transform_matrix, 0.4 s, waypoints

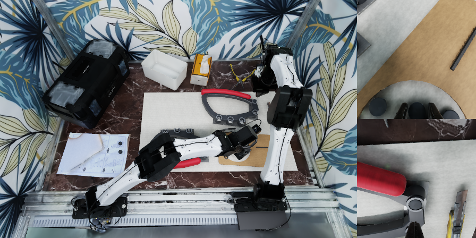R 456 -380 84, -2 0 -100, -6 -100 0, 0. L 233 -284 20, 32 -53 -78, -86 -52 0, 24. Camera -114 6 887, 49 -1 -87, -4 -100 -1
right matrix: 0.998 -0.061 -0.017 0.456 -0.061 -0.998 0.004 -0.380 -0.017 -0.003 -1.000 0.084; gripper: 0.000
left matrix: 0.407 -0.855 0.321 0.233 -0.668 -0.518 -0.534 -0.284 0.623 0.003 -0.782 0.020; gripper: 0.024

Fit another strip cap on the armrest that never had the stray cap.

right matrix: 0.998 -0.061 -0.017 0.457 -0.061 -0.998 0.004 -0.380 -0.017 -0.003 -1.000 0.085
left gripper: 0.009
